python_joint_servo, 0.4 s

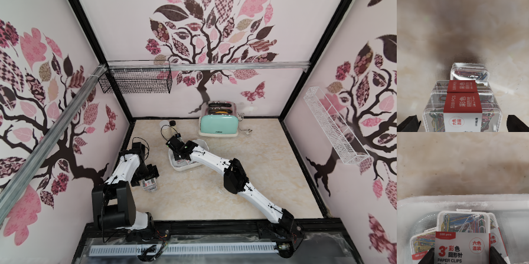R joints 54 157 150 -55 22 32, 411 166 54, 56 14 -82, 29 -96 2, 49. L joints 9 83 54 -62 0 -15, 225 337 79, -1 0 -100, 40 -92 0, 85. Camera -128 62 886, 65 0 -76, -2 -100 -1
right.servo_j([0.947, 2.733, 2.611, -0.953, 0.378, 0.556])
right.gripper.move(0.049)
left.servo_j([0.161, 1.453, 0.941, -1.077, 0.009, -0.264])
left.gripper.move(0.085)

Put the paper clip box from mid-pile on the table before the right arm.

right.servo_j([0.947, 2.505, 2.454, -0.912, 0.365, 0.554])
right.gripper.move(0.037)
left.servo_j([0.121, 1.454, 1.072, -1.192, 0.009, -0.213])
